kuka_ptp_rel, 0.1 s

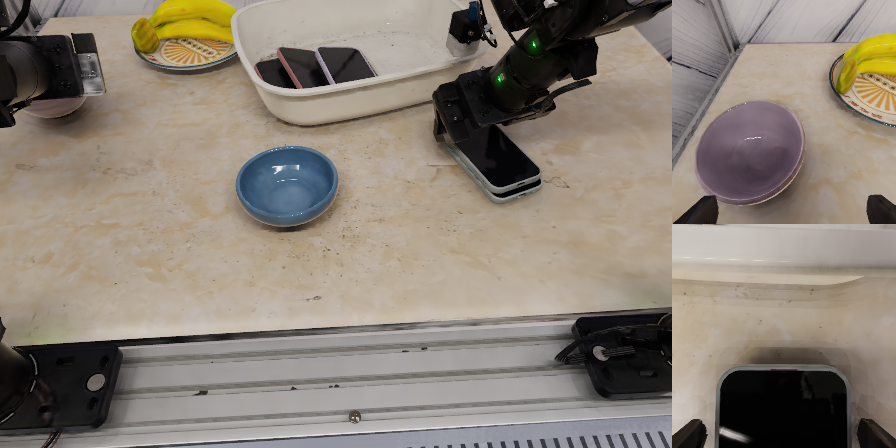R joints 21 94 41 -10 0 1, 327 -183 32, 45 16 -88, 34 -94 0, 86. L joints 3 85 25 33 -9 0, 383 352 110, 88 20 -44, 18 -98 -8, 87. Camera -155 14 410, 65 -2 -76, -5 -100 -2

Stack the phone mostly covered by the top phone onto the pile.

R: PTP_REL {A1 0.64, A2 0.33, A3 6.17, A4 -7.09, A5 -0.30, A6 1.32}
R: GRIP(87.2)
